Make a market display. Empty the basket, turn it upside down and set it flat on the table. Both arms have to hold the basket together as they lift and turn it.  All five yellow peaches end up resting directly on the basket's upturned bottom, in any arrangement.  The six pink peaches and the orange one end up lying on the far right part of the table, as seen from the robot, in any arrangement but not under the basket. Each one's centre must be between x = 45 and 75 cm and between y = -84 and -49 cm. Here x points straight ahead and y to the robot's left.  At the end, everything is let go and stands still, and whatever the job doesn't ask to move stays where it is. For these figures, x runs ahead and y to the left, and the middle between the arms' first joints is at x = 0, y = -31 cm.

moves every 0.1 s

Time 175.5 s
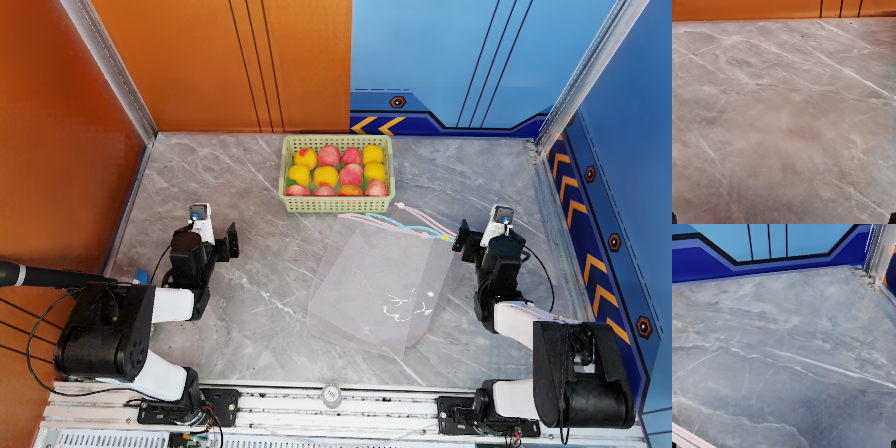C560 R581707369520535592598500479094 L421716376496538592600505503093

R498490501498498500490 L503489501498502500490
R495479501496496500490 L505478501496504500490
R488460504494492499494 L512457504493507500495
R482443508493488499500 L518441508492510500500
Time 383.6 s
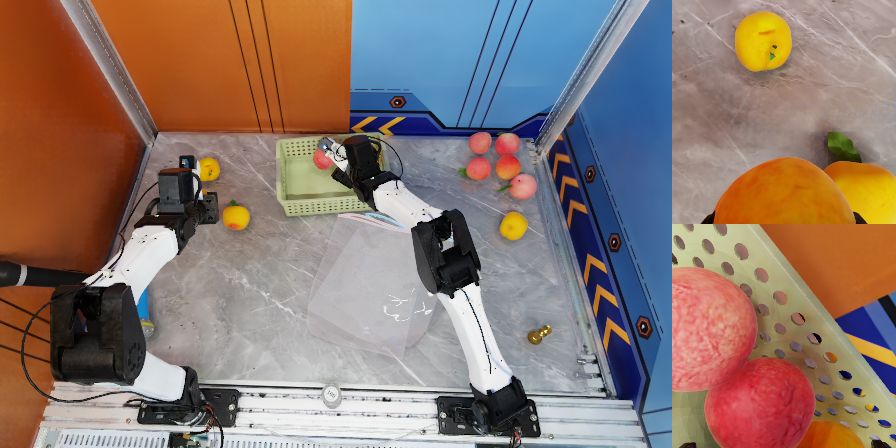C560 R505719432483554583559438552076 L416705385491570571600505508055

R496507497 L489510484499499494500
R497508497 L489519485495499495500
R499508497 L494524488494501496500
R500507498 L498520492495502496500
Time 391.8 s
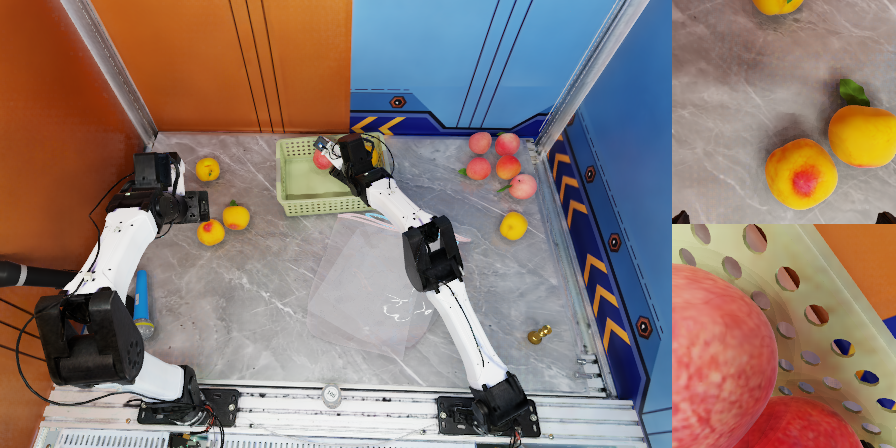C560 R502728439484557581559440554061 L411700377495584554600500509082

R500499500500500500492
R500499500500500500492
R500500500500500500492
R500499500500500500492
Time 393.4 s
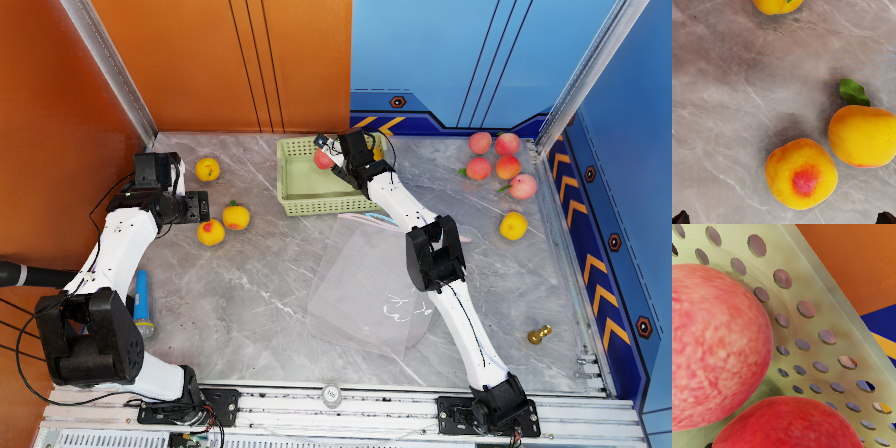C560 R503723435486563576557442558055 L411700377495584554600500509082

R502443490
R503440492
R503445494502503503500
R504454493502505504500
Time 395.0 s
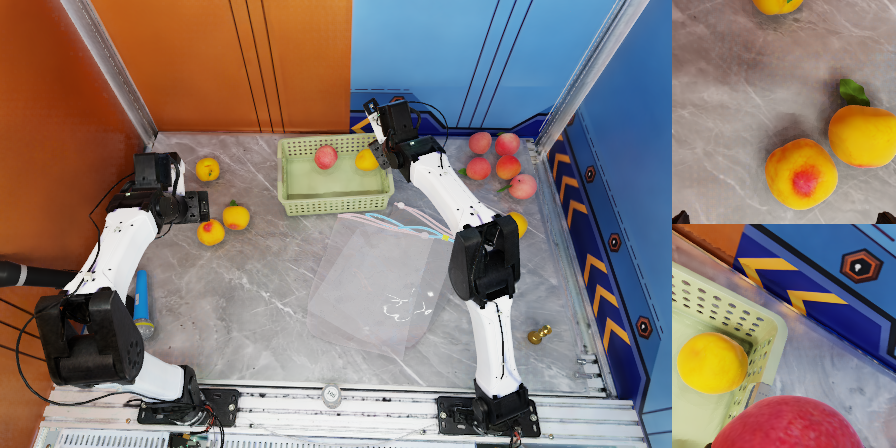C560 R531695421501567574585461535055 L411700377495584554600500509082

R532486499506509509500
R533485500506509509500
R534488498505509509500
R539493494503510509500
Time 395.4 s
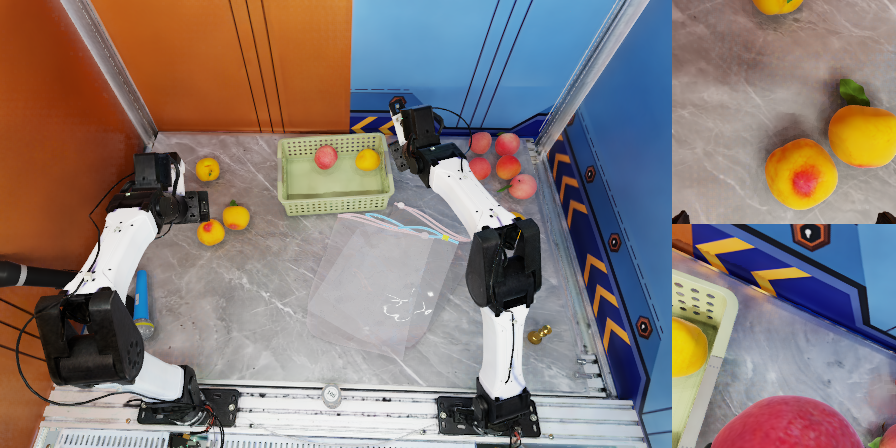C560 R542694419504566575591466525055 L411700377495584554600500509082

R532492497503509508500
R533492497504509508500
R534493496504509509500
R539496492502510509500
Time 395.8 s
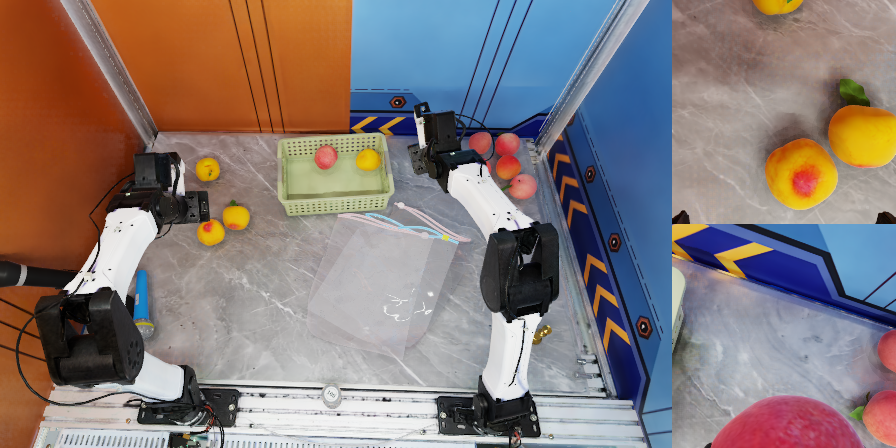C560 R554696416507567574595473515055 L411700377495584554600500509082

R533493496503509508500
R534492496503509508500
R534494494503509508500
R539497491502509509500
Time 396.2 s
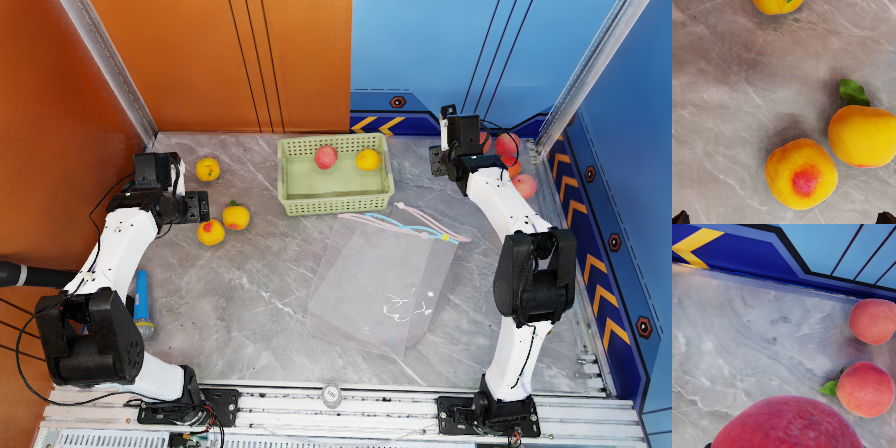C560 R565696413511568573598480505055 L411700377495584554600500509082

R533496494503508507500
R534496495503508507500
R533496494503508507500
R537498492502509508500
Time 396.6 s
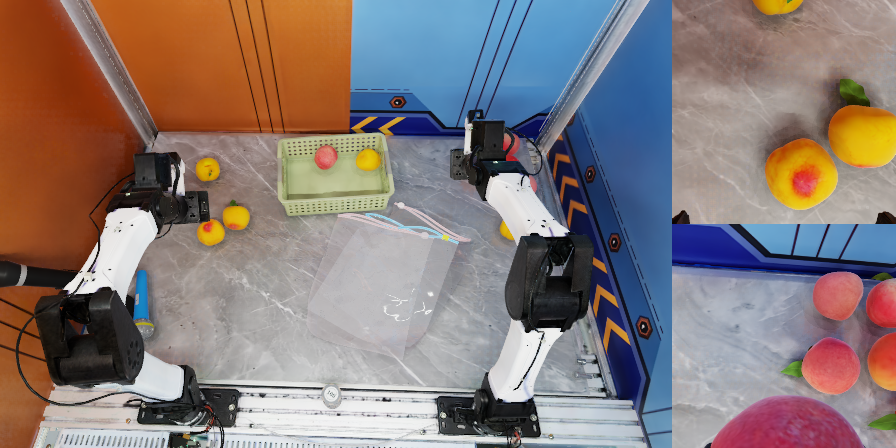C560 R577697410514569571599486495055 L411700377495584554600500509082

R531496494502508507500
R533498494502508507500
R533502493502508507500
R537506491501509508500
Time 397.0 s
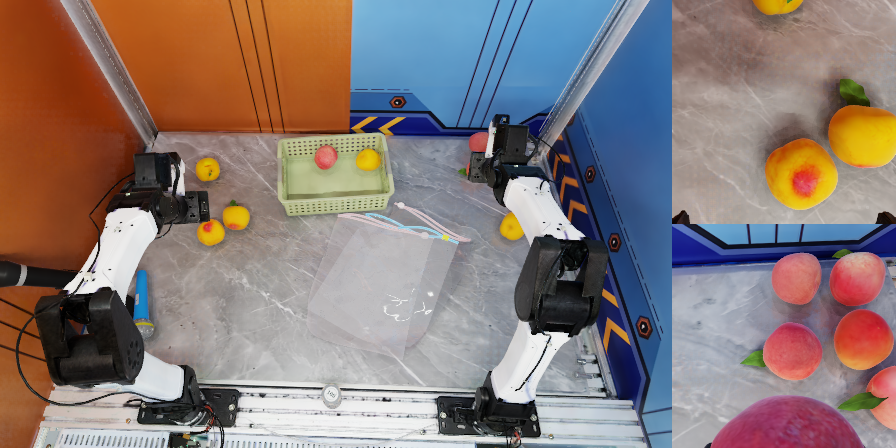C560 R589699407516570570599493484055 L411700377495584554600500509082

R530504493502507506500
R526510495499505505500
R521519495497503505500
R518523496495502505500
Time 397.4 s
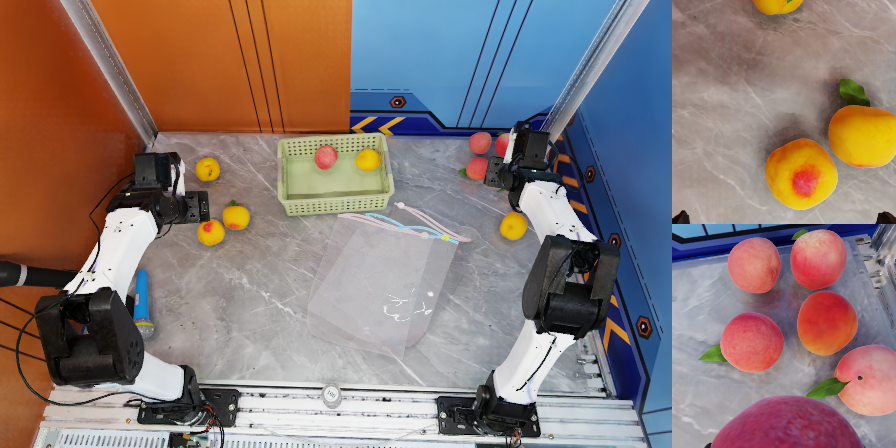C560 R598701404518571568597497477055 L411700377495584554600500509082

R516537495492501504500
R514550495489501504500
R508548496489499503500
R503546496490499503500
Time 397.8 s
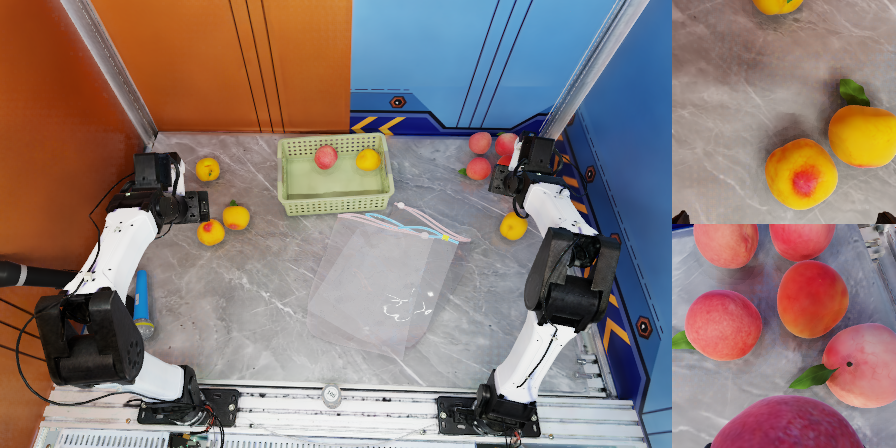C560 R602711403516576563597499475055 L411700377495584554600500509082

R501540497491498502500
R501534497492499502500
R501534497492499501500
R502531498493499501500
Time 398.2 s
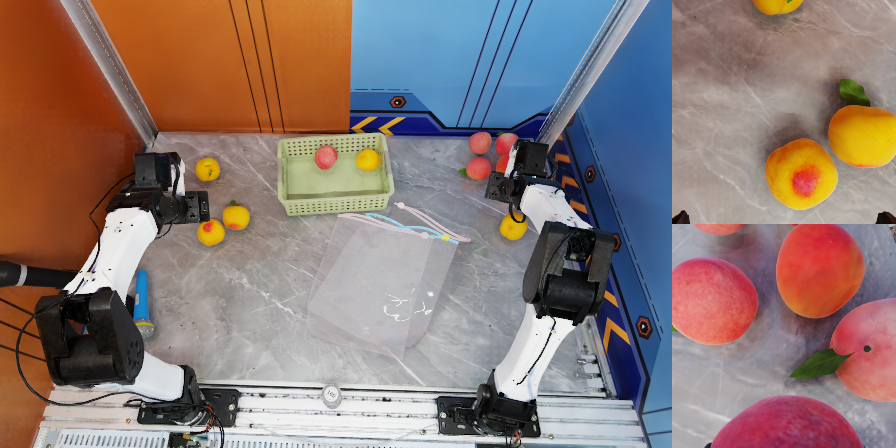C560 R602718403515580558597500476055 L411700377495584554600500509082

R502525498494499501500
R502523499495499501500
R502521499495499501500
R502520499496499501500
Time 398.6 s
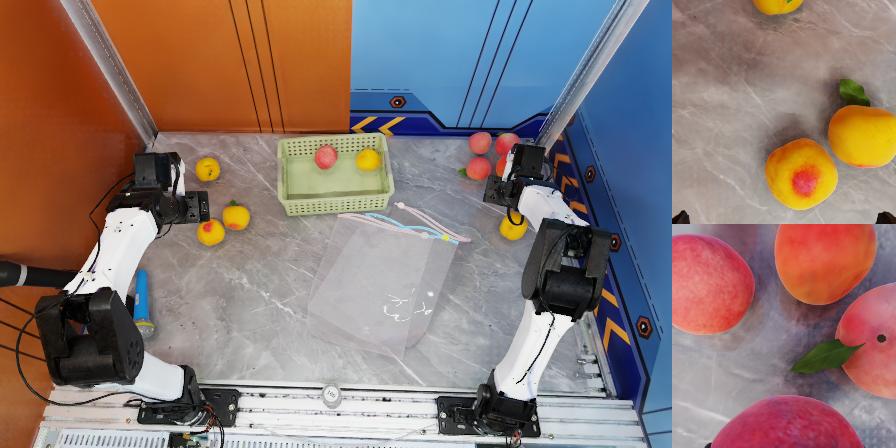C560 R602722402514582556597500476055 L411700377495584554600500509082

R502520500496499501500
R502519500496499501500
R502518500496499500500
R503517501496499500500
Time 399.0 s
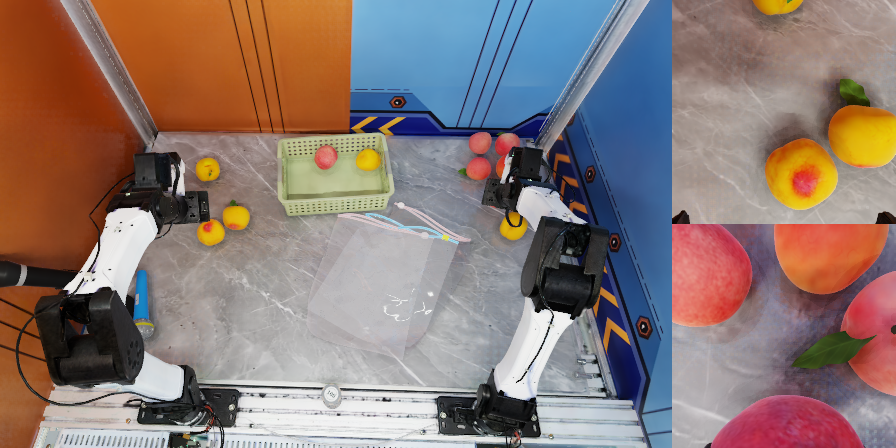C560 R601725402514583554597500476055 L411700377495584554600500509082

R503513501
R503511501
R503510500
R503511500
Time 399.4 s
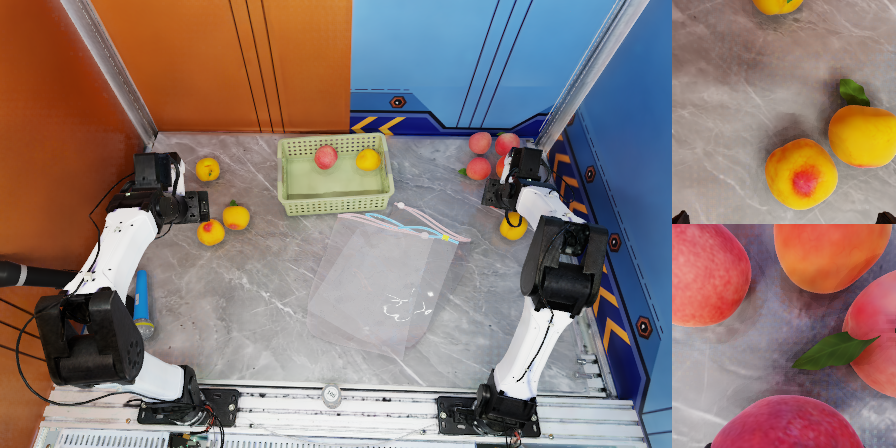C560 R602725402514583554597500476055 L411700377495584554600500509082

R503510500
R502510499
R501507499
R500503499
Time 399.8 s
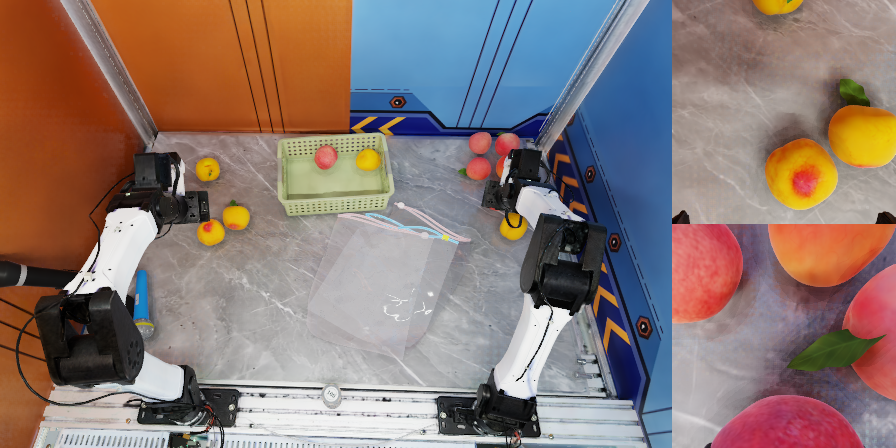C560 R602728402513584552597499476055 L411700377495584554600500509082

hold
hold
hold
R500500500500500501517
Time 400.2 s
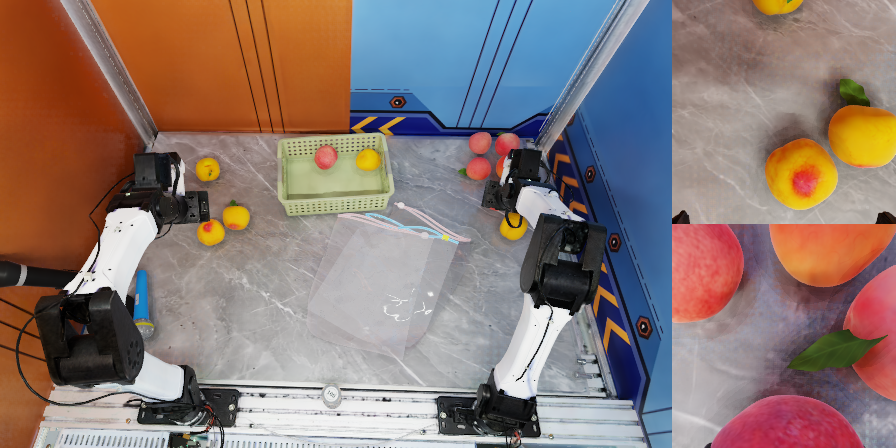C560 R602728402513584552597499477058 L411700377495584554600500509082

R500500500500500501517
R500500500500500500512
hold
R499491498
R499482495
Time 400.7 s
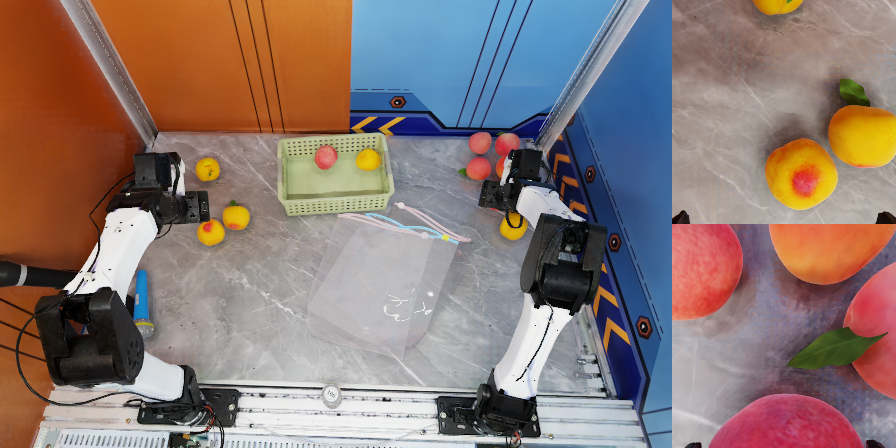C560 R602728402513585551597499477072 L411700377495584554600500509082

R498472493
R498461493502500500500
R498442497506498502500
R498430500509497503500
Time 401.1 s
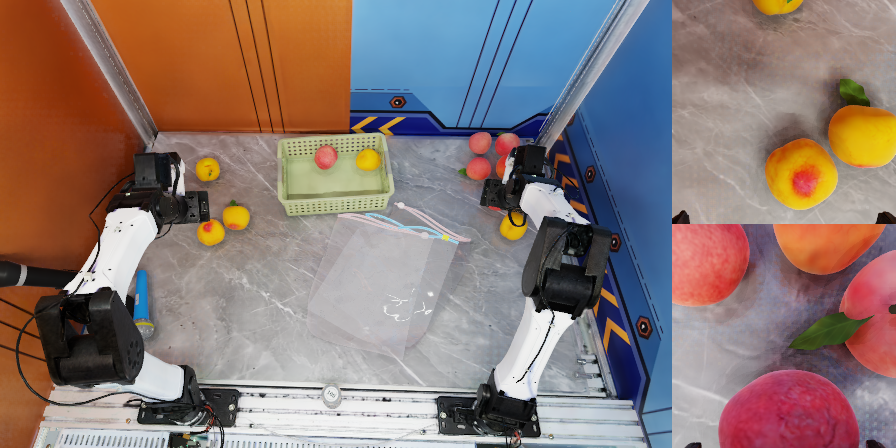C560 R602722400511586551597501478072 L411700377495584554600500509082

R481428505511495505500
R463434506511493507500
R451452505508493507500
R444467506506494507500
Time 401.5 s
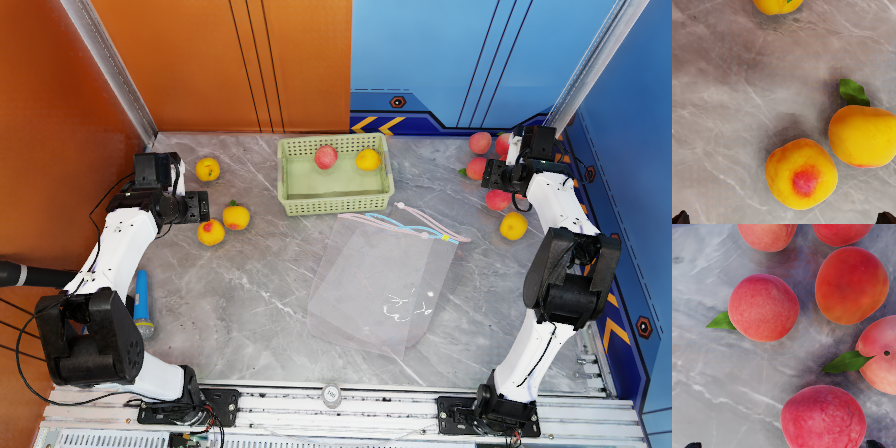C560 R594706403504581559598507484072 L411700377495584554600500509082

R445475506506495507500
R462478503505498506500
R466475505507499505500
R464472507508499505500
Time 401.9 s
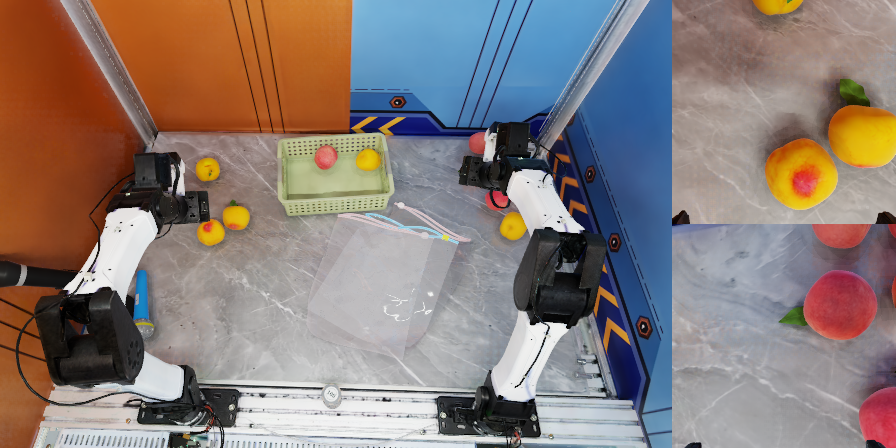C560 R581705405497581559599512488072 L411700377495584554600500509082

R457469509509498505500
R463469509510498505500
R463468511511498505500
R463468511511499505500
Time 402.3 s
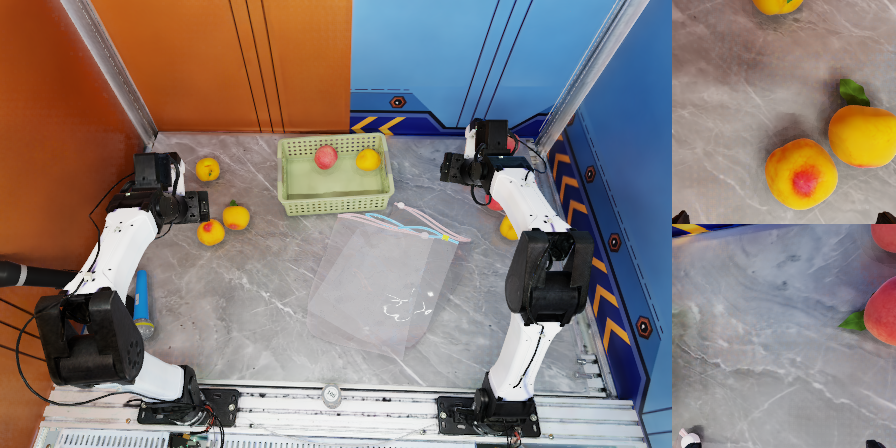C560 R569703407492579561598516492072 L411700377495584554600500509082

R458467513511499506500
R464468511511499505500
R463471511511499505500
R463477510510499505500
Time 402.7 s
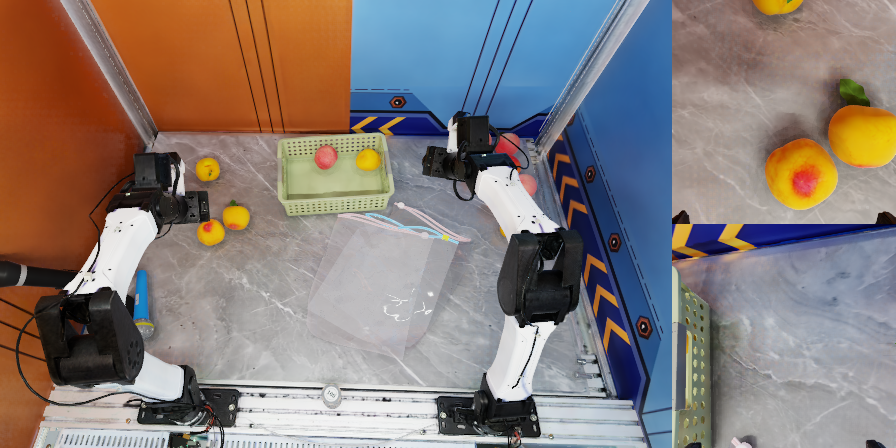C560 R557699409486575565598521497072 L411700377495584554600500509082

R457477511510499505500
R464479510509499504500
R463482511509499505500
R463489510508500505500
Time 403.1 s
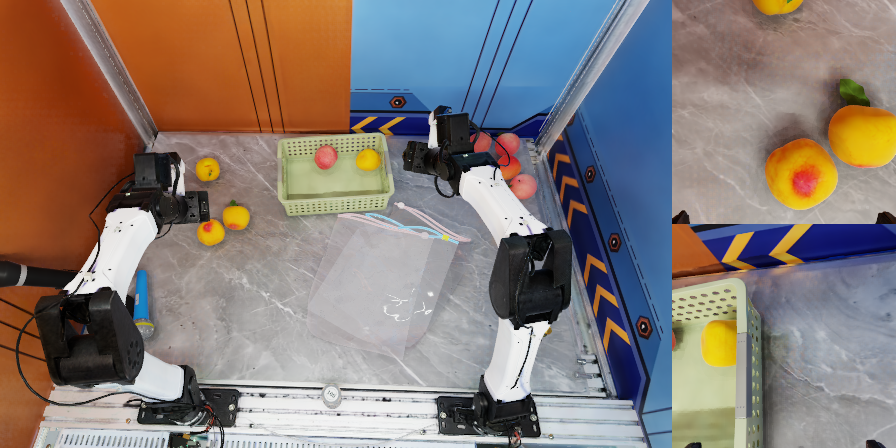C560 R545695411480570569597525502072 L411700377495584554600500509082

R458494510508500505500
R466494509507500504500
R463493509507499505500
R463491510508500505500
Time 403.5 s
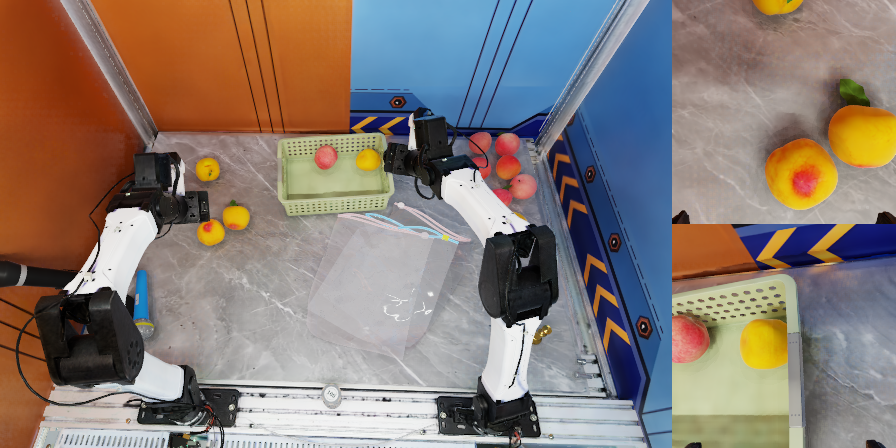C560 R533696412476567570596528506072 L411700377495584554600500509082

R457491511509500506500
R465492509508500505500
R462494509508499505500
R462494510509500506500
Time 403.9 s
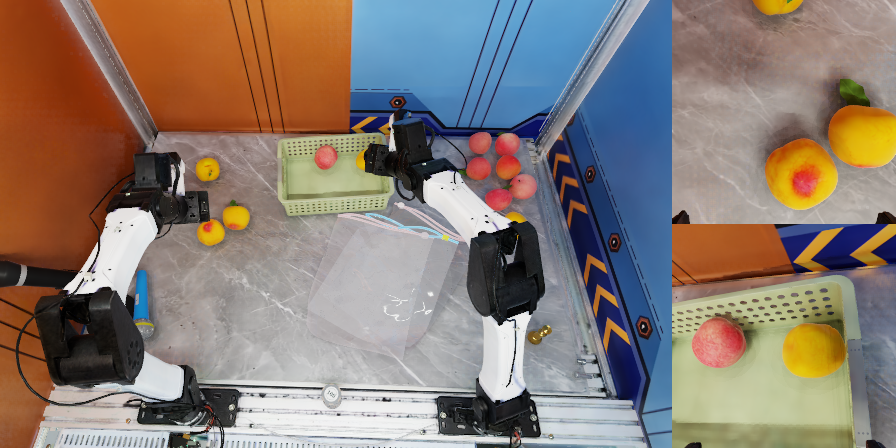C560 R521697413471564571594531511072 L411700377495584554600500509082

R457494512509500506500
R467494510508500505500
R467498511508499506500
R471501512509500506500
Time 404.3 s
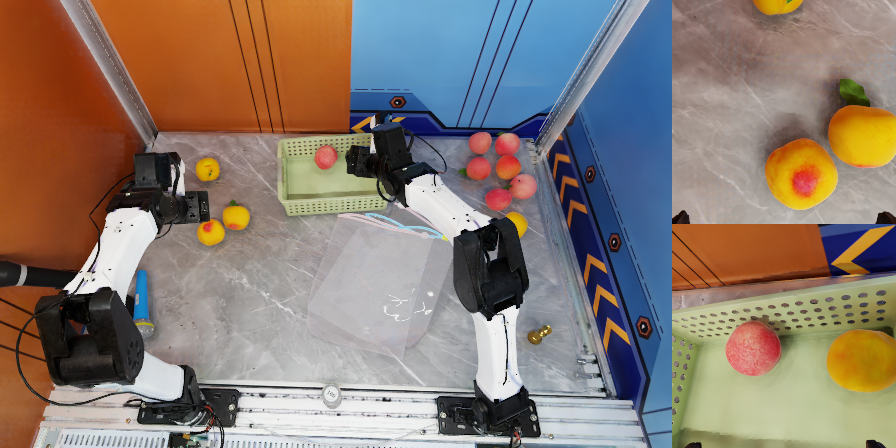C560 R511700415466560573593534515072 L411700377495584554600500509082

R471504514509500506500
R479501512507501505500
R480499510507500505500
R483495510508500505500
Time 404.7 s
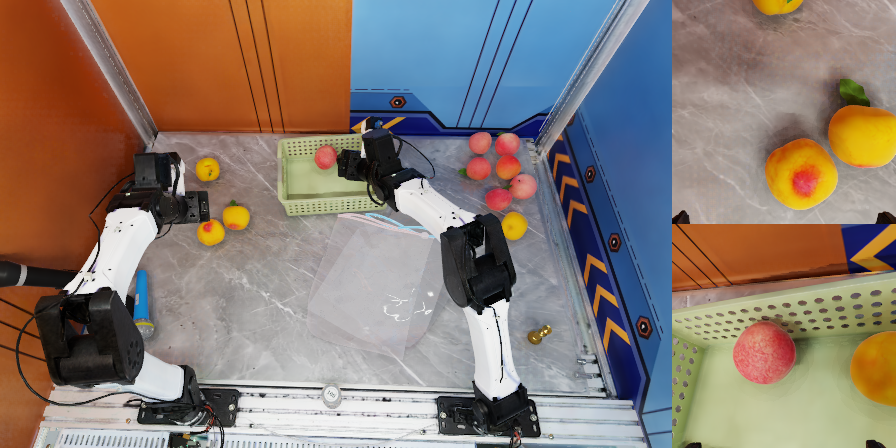C560 R505705417464557574592536517072 L411700377495584554600500509082

R485495511508500505500
R485498509507500504500
R485498508506500504500
R486497506505500504500
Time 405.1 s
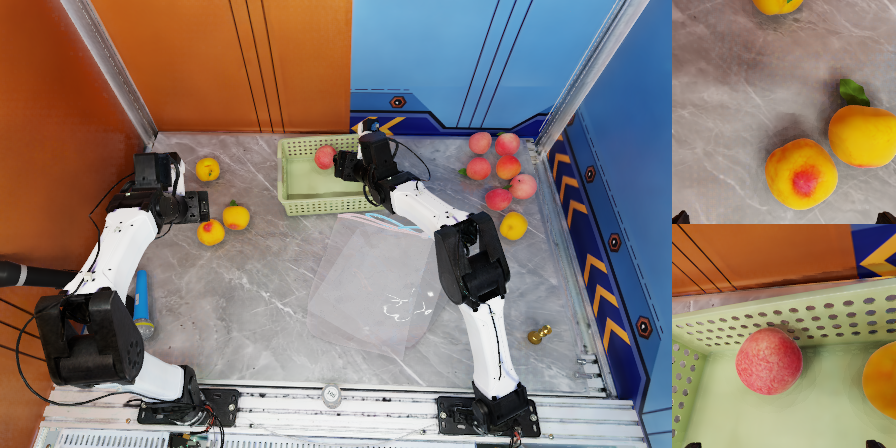C560 R503708419463555575591537518072 L411700377495584554600500509082

R487495507506500504500
R487495506505500504500
R487496506505500504500
R489495504505500503500
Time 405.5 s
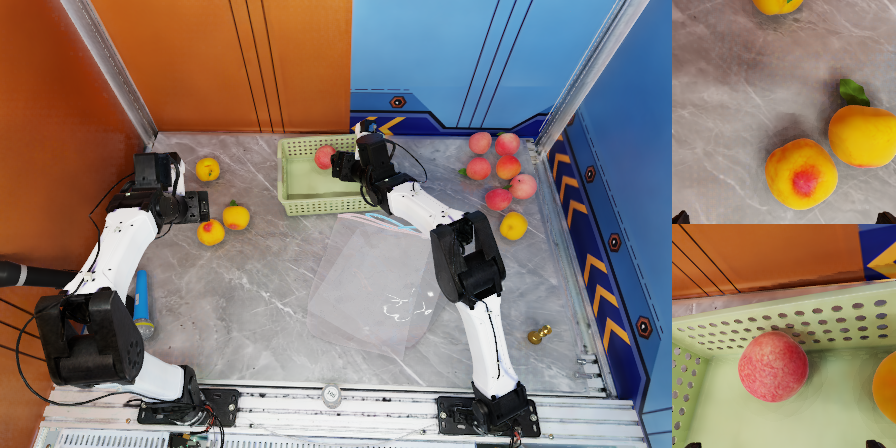C560 R502709421462553576591538519072 L411700377495584554600500509082

R490493503504500503500
R492492503504500503500
R493492502504500503500
R493493502504500503500
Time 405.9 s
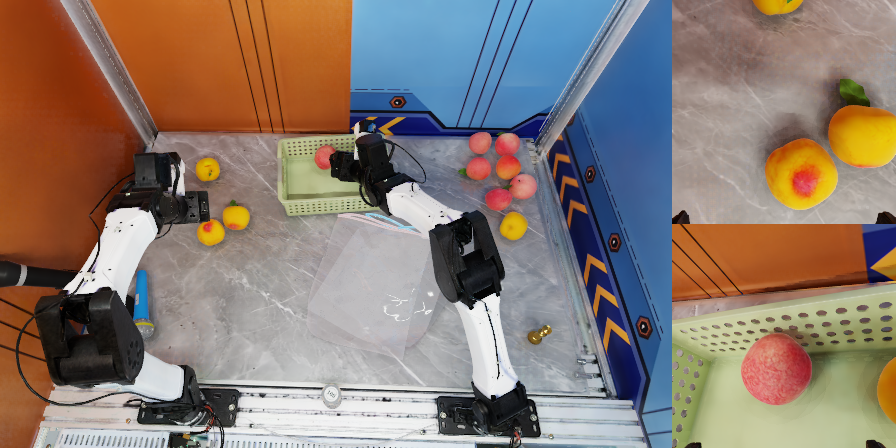C560 R501708421461552576590538520072 L411700377495584554600500509082

R493493502503500502500
R494495501502500502500
R496498500
R498499501
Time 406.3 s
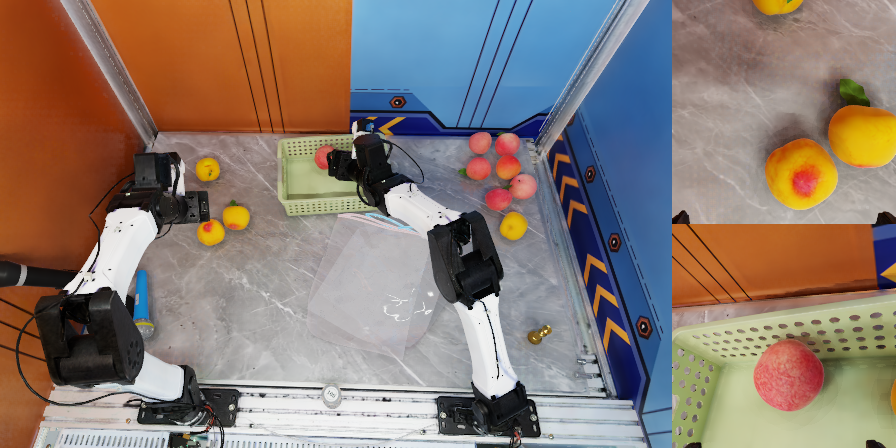C560 R499707421460550577590539521072 L411700377495584554600500509082

hold
hold
hold
hold
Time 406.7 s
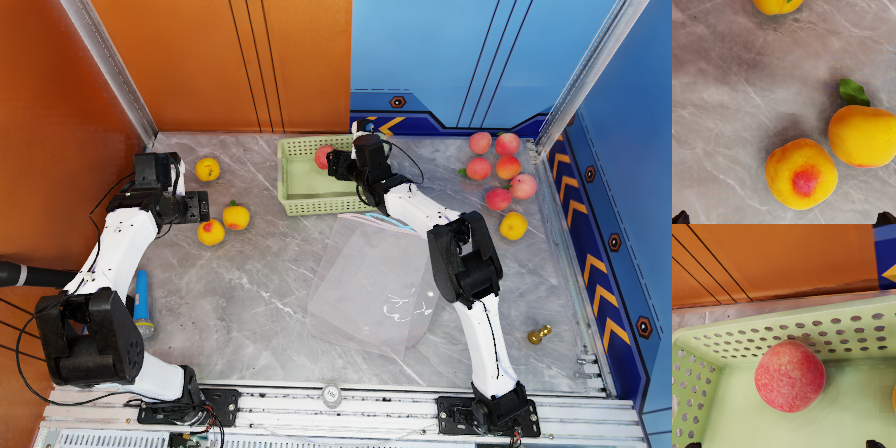C560 R499707421460549577589540521072 L411700377495584554600500509082

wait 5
R497506508500501499509
R492511515499500499509
R488519523498501499505
R487528524496500499500
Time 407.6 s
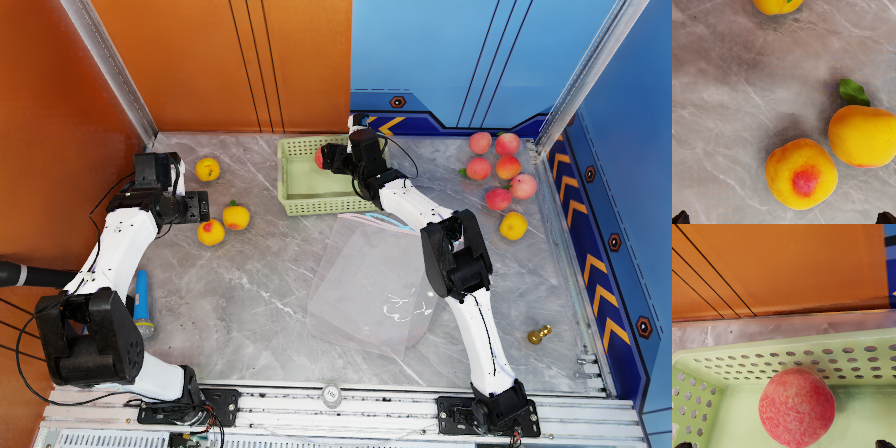C560 R496708428460547579589540522080 L411700377495584554600500509082

R486533525495500498500
R486532522494500498500
R491525513494500498500
R493524506494500498500
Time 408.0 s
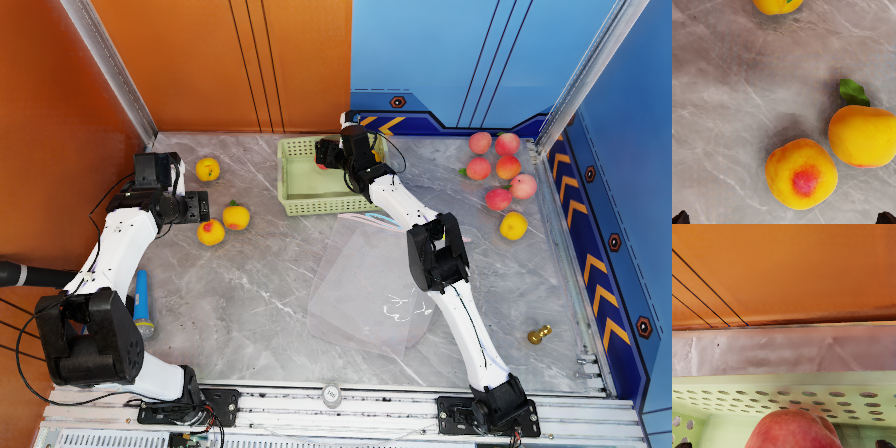C560 R492716437460548578589540521080 L411700377495584554600500509082

R493523503494500498500
R493519502496500498500
R493523499495500498500
R494525495495500497500
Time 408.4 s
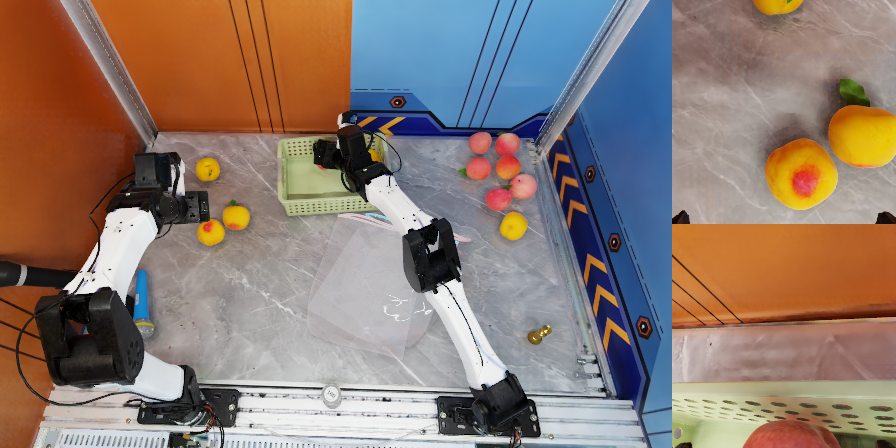C560 R490719439460548578589541520080 L411700377495584554600500509082

R494521496496500498500
R496517496497500498500
R497513497
R497512498
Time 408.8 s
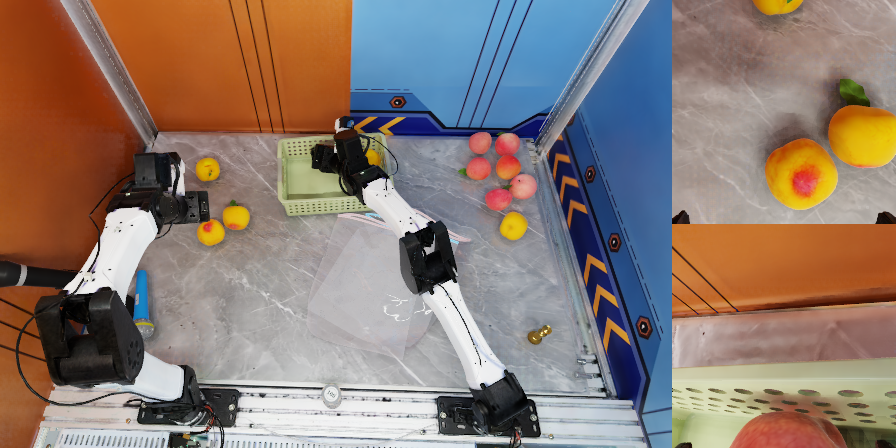C560 R489723439460550577589540520080 L411700377495584554600500509082

R497512498
R496514497
R496516496497500499500
R497512497
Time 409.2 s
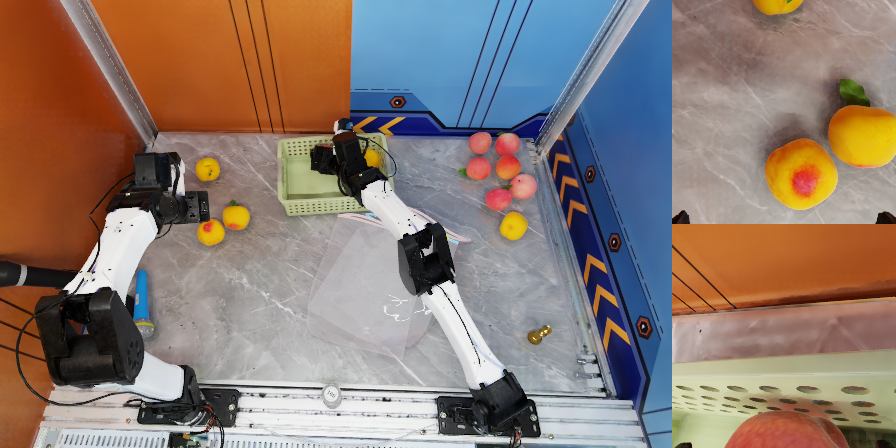C560 R488725439460550577589540520080 L411700377495584554600500509082

R498509497
R499507497
R499505497
R499505497
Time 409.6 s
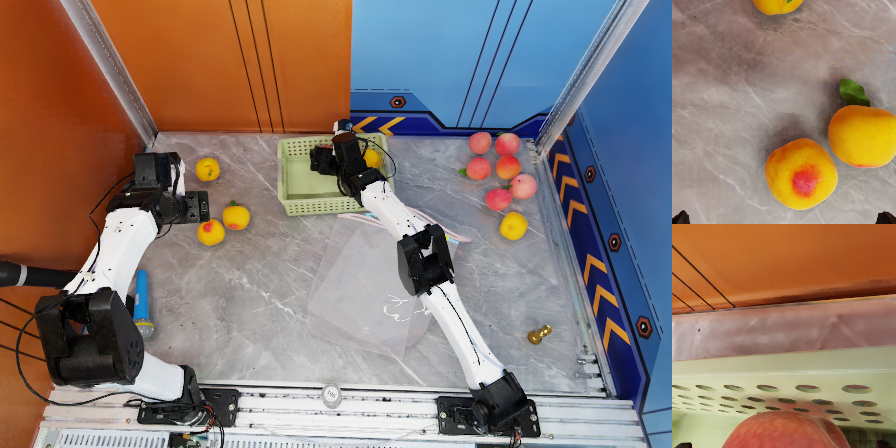C560 R488726439460550577589541520080 L411700377495584554600500509082

R499506497
R499506497
R499505497
R499503498
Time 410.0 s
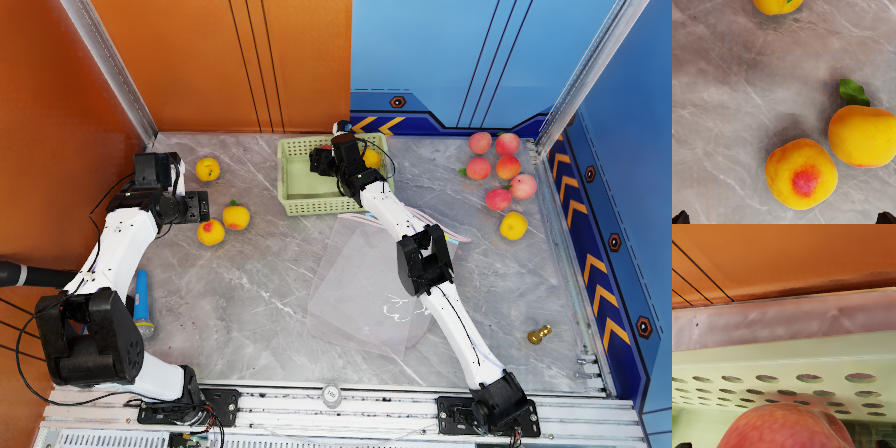C560 R487727439460551576589540520080 L411700377495584554600500509082

R500502499
R501502500
R501502500
R501502500
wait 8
R501501500500500499495
R501501500500500499495
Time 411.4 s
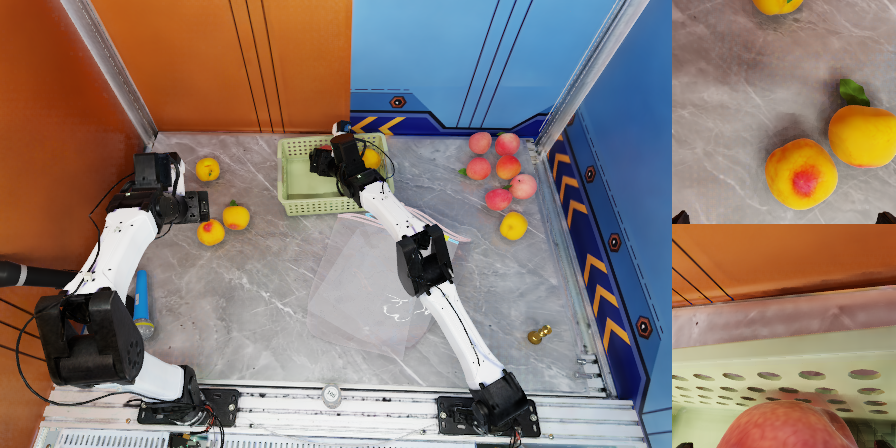C560 R487727438460552576590540519077 L411700377495584554600500509082

R501501500500500500492
R500500500500500500492
R500500500500500500492
R500497501501500500492
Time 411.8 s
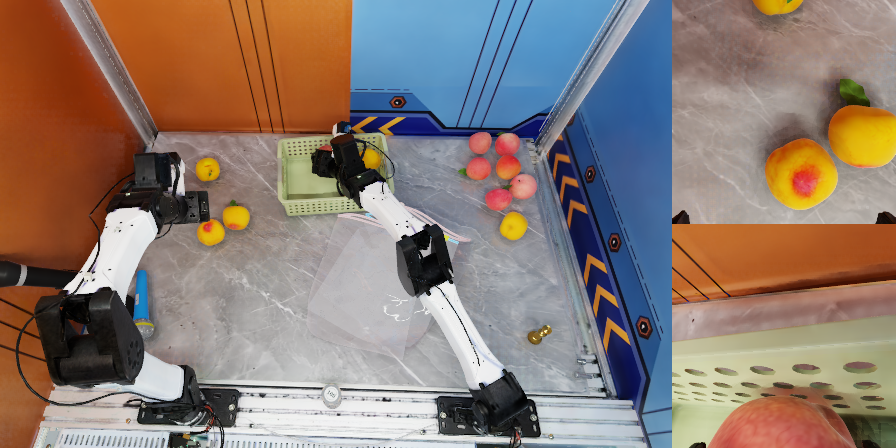C560 R487728438461552576590540519066 L411700377495584554600500509082

R500498501501500500492
R500498501501500500492
R500498501501500500492
R500497501501500500492
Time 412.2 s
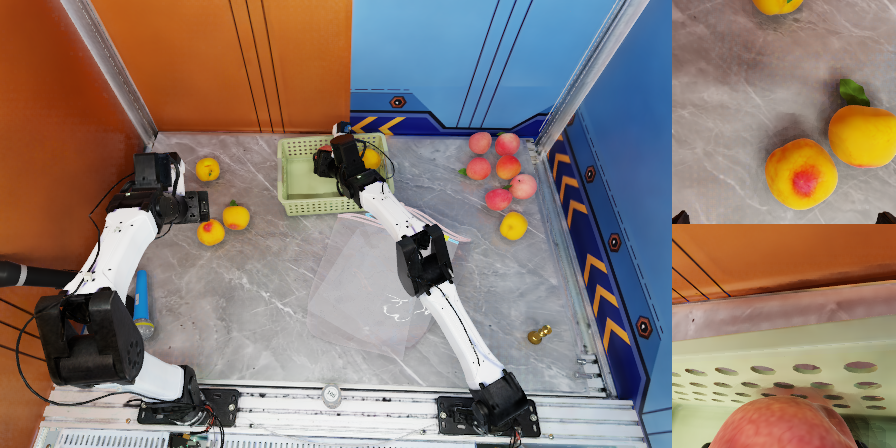C560 R487728438461552576590540519056 L411700377495584554600500509082

R500498501501500500492
R500498501501500500492
R500498501501500500492
R500498501501500500495
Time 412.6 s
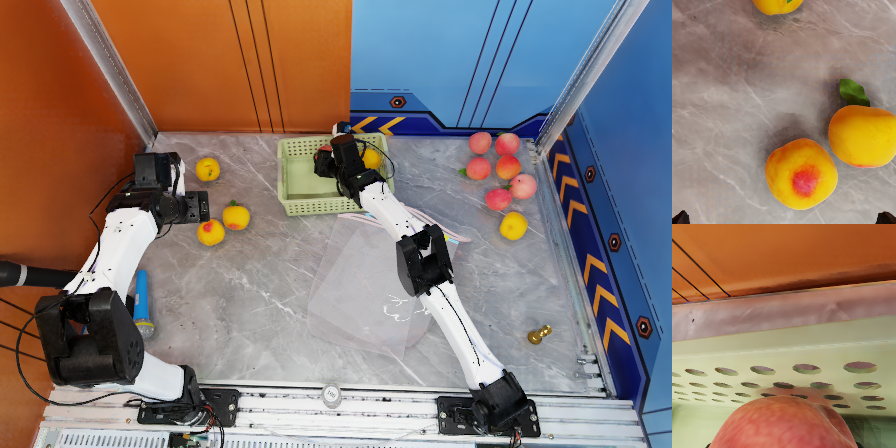C560 R487728438461552576590540519054 L411700377495584554600500509082

R499498500501500500495
R500498500501500500506
R500498500
R500498500
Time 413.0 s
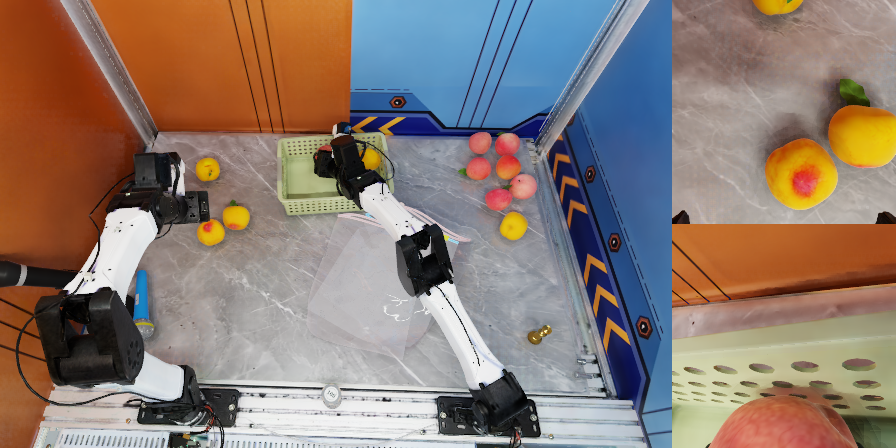C560 R487728439461551577590540519054 L411700377495584554600500509082

R500497499
R500497499
R500497499
R500497499
R500497499
R500498499
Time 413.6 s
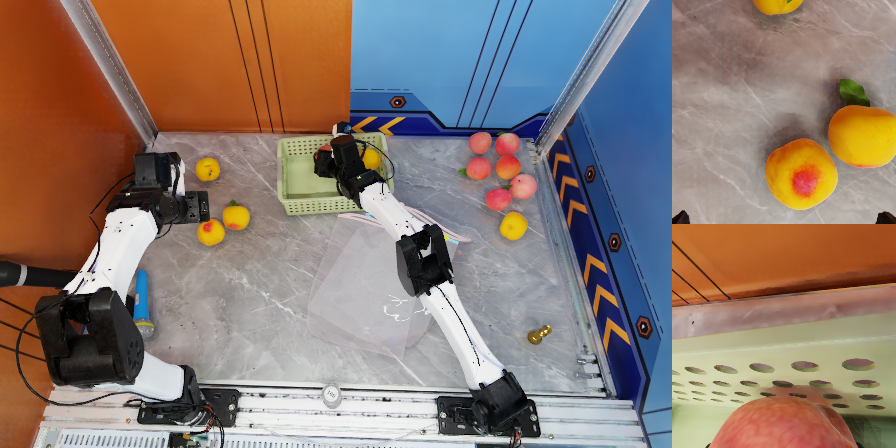C560 R487728439461551576590540519054 L411700377495584554600500509082

R500498499
hold
hold
hold
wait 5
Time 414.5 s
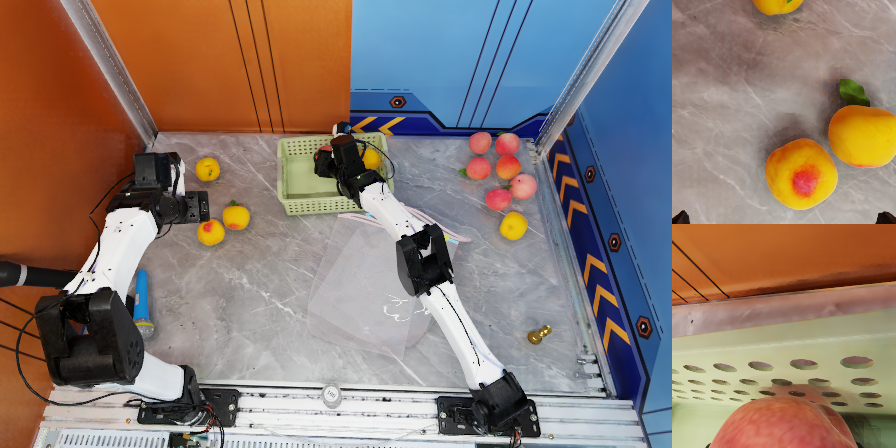C560 R487728438461552576590540519054 L411700377495584554600500509082

hold
hold
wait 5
R501490497499500500500
R502482494498500500500
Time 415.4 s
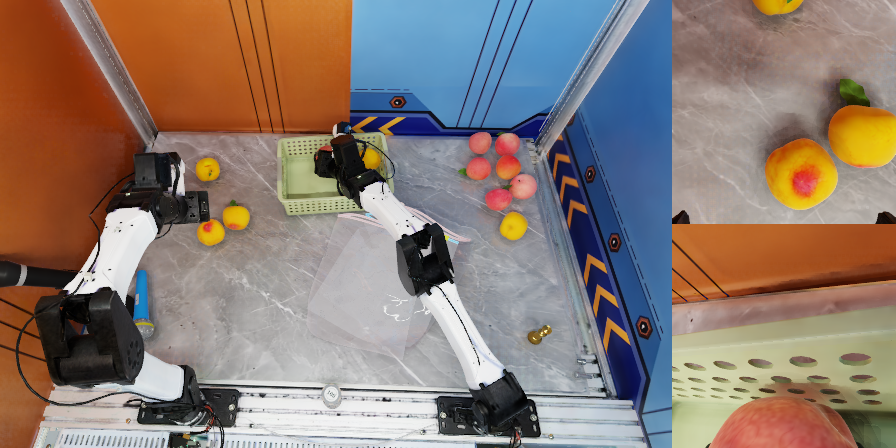C560 R488728438461553575590539519054 L411700377495584554600500509082

R503473490497500499500
R503465490498500499500
R502458491
R502456491500500500500
